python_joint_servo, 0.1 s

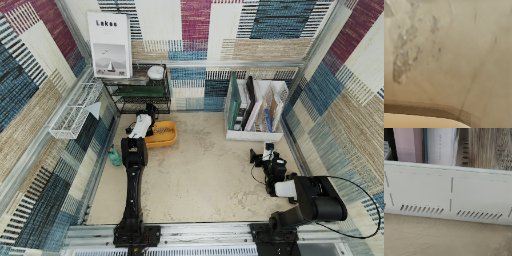R joints -2 86 13 60 -1 -3, 368 -316 98, 97 -2 -26, -1 -100 4, 89. L joints -2 149 137 -65 -25 -110, 551 363 25, 19 42 -89, 90 29 33, 22. Camera -104 64 904, 62 -1 -79, -2 -100 0
right.servo_j([-0.043, 1.507, 0.232, 1.040, -0.024, -0.044])
right.gripper.move(0.089)
left.servo_j([-0.028, 2.607, 2.393, -1.130, -0.441, -1.928])
left.gripper.move(0.022)

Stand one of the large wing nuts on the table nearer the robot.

left.servo_j([-0.029, 2.608, 2.409, -1.143, -0.442, -1.939])
